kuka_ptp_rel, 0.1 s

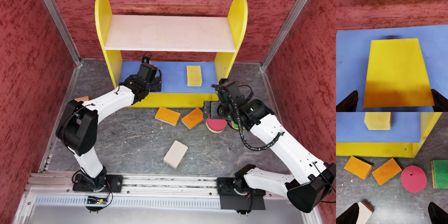R joints 34 63 64 -54 12 26, 256 -177 234, 60 13 -79, 9 -99 -9, 90. L joints -31 98 71 -14 -23 -18, 438 116 185, 80 -1 -61, -3 -100 -2, 91. Camera -191 22 923, 53 -1 -85, 2 -100 2

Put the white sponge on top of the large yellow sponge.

R: PTP_REL {A1 2.93, A2 2.16, A3 0.18, A4 -0.88, A5 0.84, A6 4.98}
R: GRIP(91.1)
L: PTP_REL {A1 -0.69, A2 -2.73, A3 -1.56, A4 -1.05, A5 -0.41, A6 -0.27}
L: GRIP(91.2)
